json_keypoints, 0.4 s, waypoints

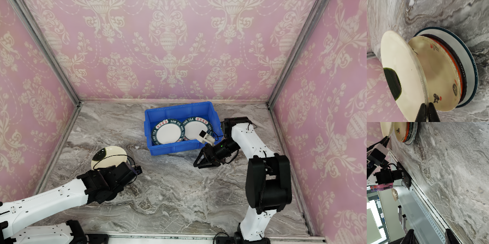R 255 -137 166, -27 76 -59, 19 -55 -81, 34. L 235 210 112, 64 28 -72, -65 -30 -70, 4. Camera -107 -91 886, 62 2 -78, 2 -100 -1
{"right": {"points": [287.2, -228.7, 236.0, 249.7, -122.1, 187.5, 260.0, -152.0, 143.8]}, "left": {"points": [158.6, 176.0, 198.4, 227.0, 206.3, 103.8, 242.9, 213.6, 120.8]}}

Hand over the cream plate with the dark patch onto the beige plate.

{"right": {"points": [287.5, -234.7, 231.9, 250.2, -131.0, 177.2, 261.1, -163.3, 135.3]}, "left": {"points": [160.9, 184.1, 187.0, 227.3, 215.6, 91.6, 240.5, 222.2, 105.1]}}
